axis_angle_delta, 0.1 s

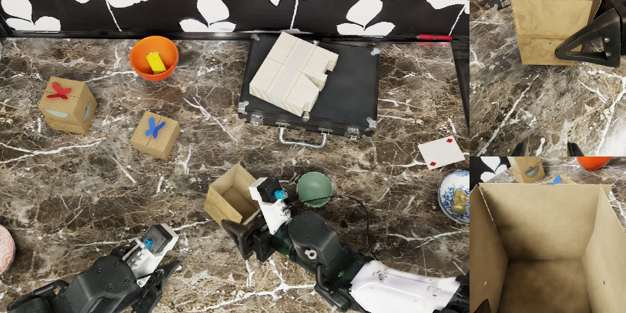R 255 -2 103, 58 72 -37, 68 -68 -26, 83. L 154 127 158, 55 -53 -65, -69 -72 0, 30. Camera -1 -3 939, 40 2 -92, 1 -100 -2

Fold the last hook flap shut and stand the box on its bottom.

right position: 0.3 0.0 -3.2; rotation: -0.81 -0.58 0.07 13.0; gripper: 8.0
left position: 0.0 0.0 0.0; rotation: 0.46 -0.68 -0.57 0.2; gripper: 3.0
